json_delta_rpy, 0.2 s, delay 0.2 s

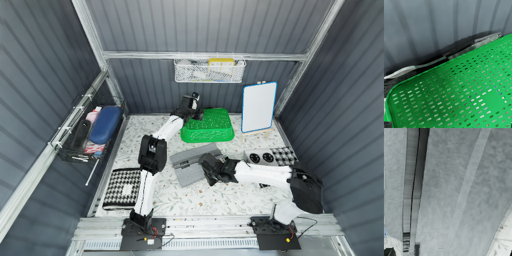R 245 10 91, 51 26 -82, -68 -47 -57, 89. L 592 52 192, 77 -36 -53, -42 -91 0, 90. Camera -131 90 864, 65 -1 -76, -1 -100 1

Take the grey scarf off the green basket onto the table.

{"right": {"position": {"x": 4.4, "y": 2.8, "z": -16.3}, "rotation": {"roll": -0.3, "pitch": -0.5, "yaw": 0.2}}}
